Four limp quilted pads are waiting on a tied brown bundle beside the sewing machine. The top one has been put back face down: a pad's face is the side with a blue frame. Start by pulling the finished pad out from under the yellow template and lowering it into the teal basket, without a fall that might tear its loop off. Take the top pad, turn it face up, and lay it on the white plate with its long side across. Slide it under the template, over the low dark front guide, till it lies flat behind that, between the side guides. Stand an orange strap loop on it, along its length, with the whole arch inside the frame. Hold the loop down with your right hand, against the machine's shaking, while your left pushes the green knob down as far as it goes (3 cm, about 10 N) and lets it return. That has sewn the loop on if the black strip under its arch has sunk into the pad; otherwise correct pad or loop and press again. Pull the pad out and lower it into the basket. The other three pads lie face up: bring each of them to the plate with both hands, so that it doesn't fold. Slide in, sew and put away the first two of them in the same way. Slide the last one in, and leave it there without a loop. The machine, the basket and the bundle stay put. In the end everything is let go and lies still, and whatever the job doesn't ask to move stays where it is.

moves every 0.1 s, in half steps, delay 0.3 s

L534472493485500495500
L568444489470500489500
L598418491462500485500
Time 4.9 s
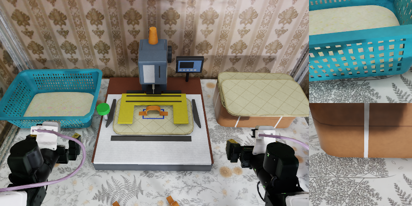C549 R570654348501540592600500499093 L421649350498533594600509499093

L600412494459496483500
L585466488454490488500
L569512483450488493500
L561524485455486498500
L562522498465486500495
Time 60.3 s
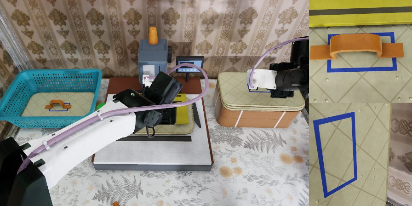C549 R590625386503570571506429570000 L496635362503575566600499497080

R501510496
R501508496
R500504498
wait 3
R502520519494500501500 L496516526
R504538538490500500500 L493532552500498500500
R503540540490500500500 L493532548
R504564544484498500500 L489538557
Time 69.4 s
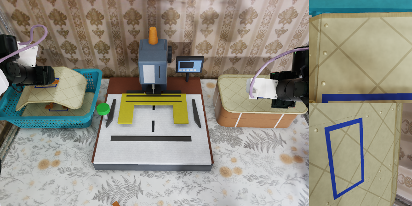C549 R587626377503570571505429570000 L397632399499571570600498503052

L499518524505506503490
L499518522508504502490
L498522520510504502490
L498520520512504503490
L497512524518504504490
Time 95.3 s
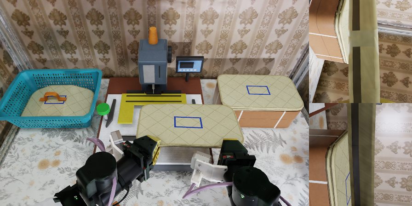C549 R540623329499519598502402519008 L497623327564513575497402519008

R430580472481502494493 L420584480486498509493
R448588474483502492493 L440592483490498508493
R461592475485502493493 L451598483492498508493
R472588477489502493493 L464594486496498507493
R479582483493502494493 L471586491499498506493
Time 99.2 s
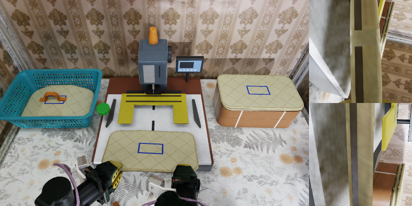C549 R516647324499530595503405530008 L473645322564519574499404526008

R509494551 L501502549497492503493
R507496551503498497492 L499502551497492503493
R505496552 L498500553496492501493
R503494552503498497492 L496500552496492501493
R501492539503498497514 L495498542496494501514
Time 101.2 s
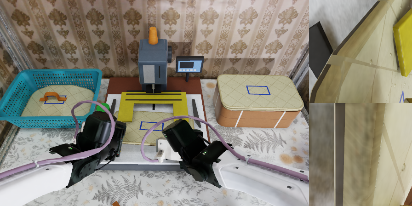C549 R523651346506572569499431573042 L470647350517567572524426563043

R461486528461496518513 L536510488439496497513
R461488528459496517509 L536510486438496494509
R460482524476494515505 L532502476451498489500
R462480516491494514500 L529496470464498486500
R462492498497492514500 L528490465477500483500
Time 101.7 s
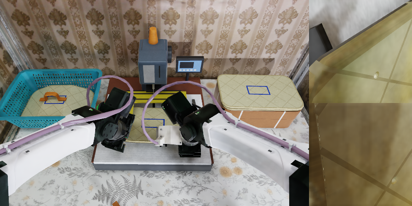C549 R524654350507591542502458591062 L472651355504587550527451583064

R461490499501492513500 L531492462480500481500
R459486501506494512507 L536496459480500481505
R461488501508494512507 L537498453480500481505
R462466504520494513500 L536472451493502478500
R460442503532494511500 L532444448505502477500
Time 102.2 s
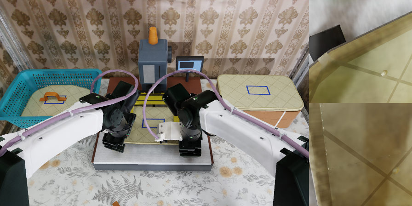C549 R524655348506596528503471596066 L472652354500592538528463589068

R461424501541494511500 L524424456513512478500
R455404510551492511500 L523408472518524482500
R440390528557512527500 L513416497514542491493
R427380543564530545500 L501434506506558501493
R414380553565544558500 L491448512498568510486
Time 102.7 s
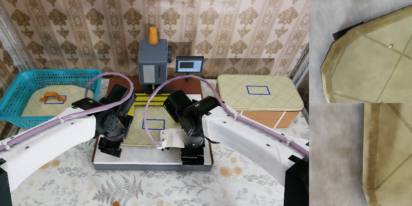C549 R525655341507596527502473596071 L470648350502591542528459587071

R411384550563552565500 L490442518497576512487
R409392549564556570500 L498440518495582513486
R409394547564558572500 L502452511490586516490
R409396549565560574506 L501466506486588517486
R406394553567562577506 L502474502483588519490
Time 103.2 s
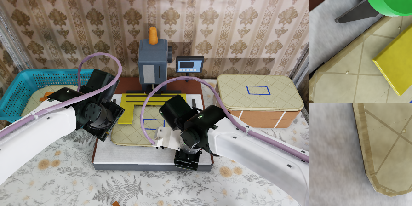C549 R520648338502591541525460588071 L463637356505587550556456570052

R406396553568564579507 L505480503484588517486
R406396553568564581500 L513484505484588517491
R407394551569564583506 L521494507484588515486
R409392551569564585500 L525502508484586515491
R409394547569566585506 L529508509486586515487
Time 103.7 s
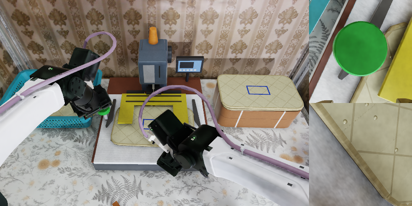C549 R513648337499583556563457564079 L454631364506588547589474538029

R410398545567566587505 L533512509487584513491
R416412538564562582507 L534512512489584514491
R423430534557558576500 L536512514489584512493
R433442526551548565500 L536506502487562501495
R440450521547538558500 L540500488487542493500
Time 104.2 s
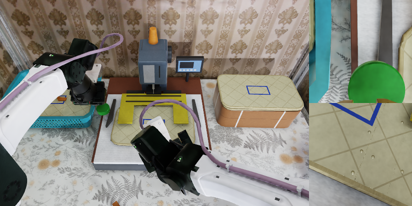C549 R504645338500567574592471527089 L450633372505591541600497495007

R446460514542526548500 L543494475487524485500
R453472510538516539500 L545490473488516481500
R454464512533510534500 L544490477489512477500
R451448518532506532500 L546490478489510477500
R446432523532504532500 L544492479491508477500
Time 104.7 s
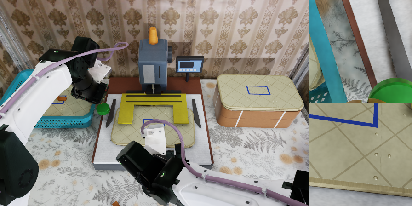C549 R500649337507558581599486501092 L449636376504592538594509468000

R448428523532502530500 L537498482490506481500
R448430521531502527500 L528504486491504484500
R450432520529502527500 L521502490495502487500
R455438519525502524500 L515502495496500491500
R461444520521502523500 L509502498497500493500
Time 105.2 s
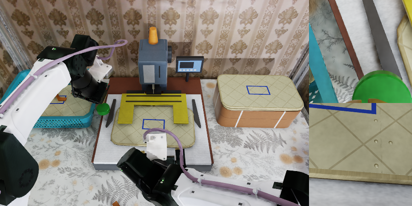C549 R500652337507556582599489499092 L451634374509593536594504465000

R468450522518502522500 L504502499
R473460519514500520500
R478472514511500515500
R486482507506500510500
R491488504503498505500
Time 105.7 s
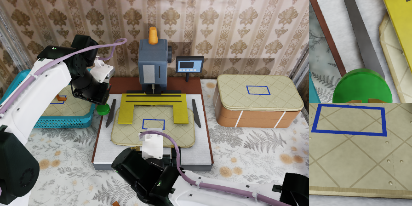C549 R496647338505549587600495497092 L453634373515593533593498464000

R496496501
hold
hold
R501504496
R501504496
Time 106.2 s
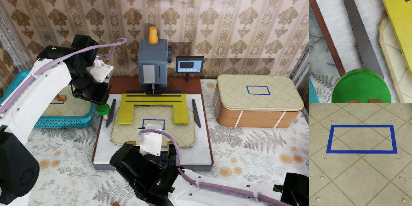C549 R494644340503546589600501496092 L453634373515593533593498464000

R501504496
R501504496
R500504498
R501504496
R500504498
R500504498
R500528490
R500552484
R500570482
R499578485
R499578496
R502574500
R502552502501504504500
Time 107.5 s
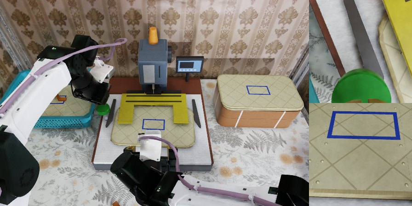C549 R494648337502546589600499499092 L453634373515593533593498464000

R502534502501504504500
R502522502501504504500
R504520501501504504500
R507522516
R508524530
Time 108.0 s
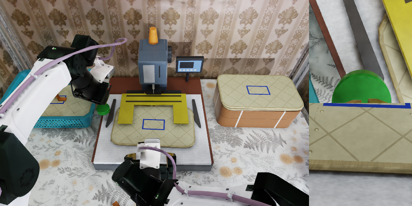C549 R493656337501546589600499499092 L453634373515593533593498464000

R509522543
R509514553
R509514559
R505514561
R501514558
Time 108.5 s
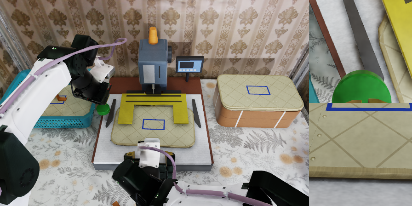C549 R493657339501545589600501498092 L453634373515593533593498464000

R499514557
R502512556
R502512556
R502510556
R502510556
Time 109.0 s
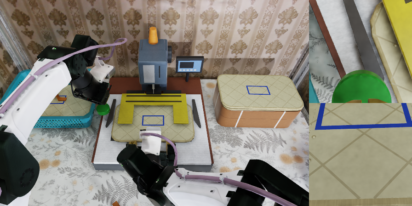C549 R494657348502545589600501497092 L453634373515593533593498464000

R501512541
R502514529
R502514519
R502514517
R502514517
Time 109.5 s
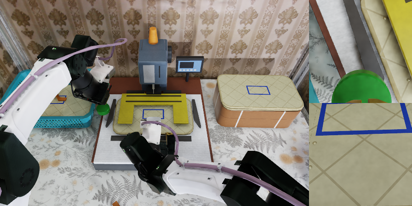C549 R494656356502545589600501497092 L453634373515593533593498464000

R503514515
R503514513
R503514513
R503512513
R503512513
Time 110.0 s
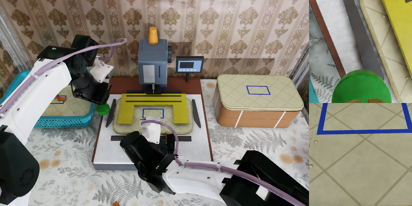C549 R493656356502545589600501498092 L453634373515593533593498464000

R503512513
R503512513
R503512513
R503512513
R503512513
R503512513
R504494501
R505476489
R503448478
R503420468
R506404456497490497500
R501392449498480500500
R498414436497460497500
R505454423492444490500
R507490415489432483500
R498494420491426486500
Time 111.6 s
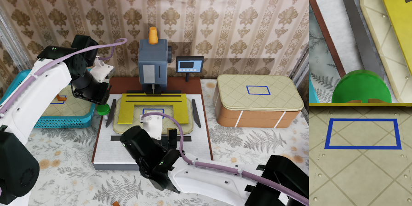C549 R494645352498546589600501502092 L453634373515593533593498464000

R490480424496424491500
R491468430499422496500
R491466430498422498500
R490470426498420498500
R491476420497420495500
